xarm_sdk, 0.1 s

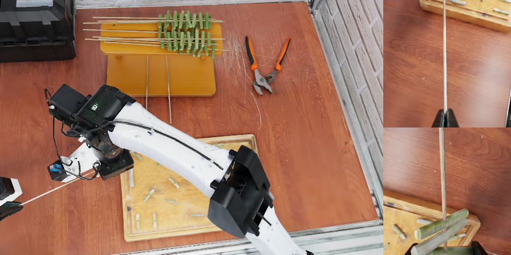R 248 82 111, -2 6 -100, 90 44 1, 46. L 158 268 104, 31 -63 -71, -90 -44 0, 1. Camera -4 -5 872, 40 -11 -91, -5 -99 10
right.set_servo_cartesian([247.8, 81.8, 111.5, 179.5, -3.3, 116.1])
right.set_gripper_position(443)
left.set_servo_cartesian([157.8, 268.0, 103.7, 179.8, -44.7, -64.1])
left.set_gripper_position(8)

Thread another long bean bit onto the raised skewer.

right.set_servo_cartesian([246.6, 82.6, 106.7, 180.7, -3.1, 116.0])
right.set_gripper_position(411)
left.set_servo_cartesian([157.4, 267.4, 103.8, 179.9, -44.8, -64.4])
left.set_gripper_position(0)
